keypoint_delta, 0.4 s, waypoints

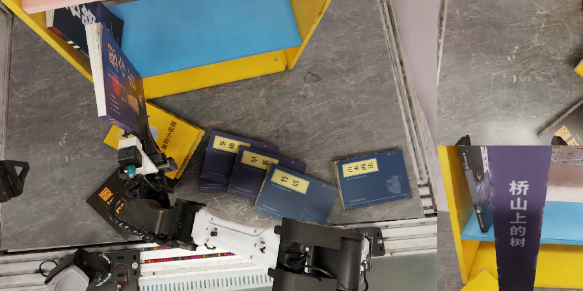R -156 559 133, -21 4 98, 98 -7 21, 12. L -422 552 53, -8 89 45, 99 0 17, 61. Camera 756, 0 98 18, 100 0 0

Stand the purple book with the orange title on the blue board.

R472511613513499502489501497 L500500500504500501496500499
